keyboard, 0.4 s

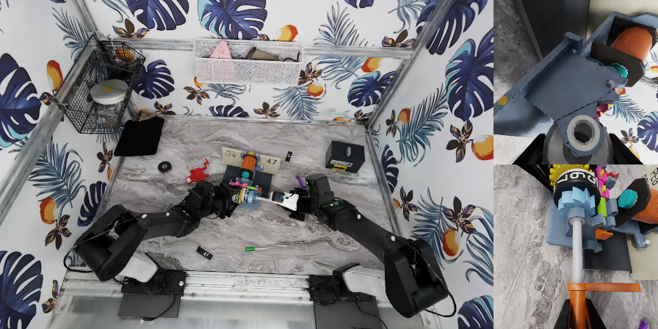R 141 832 402, -62 68 39, 22 -33 92, 14. L -18 833 429, 71 45 54, 11 -83 54, 56. Camera 936, 2 83 56, 100 -2 0

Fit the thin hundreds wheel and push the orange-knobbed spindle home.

R> d2 s1 e1 l1 x14 L> d2 r1 w5 x14
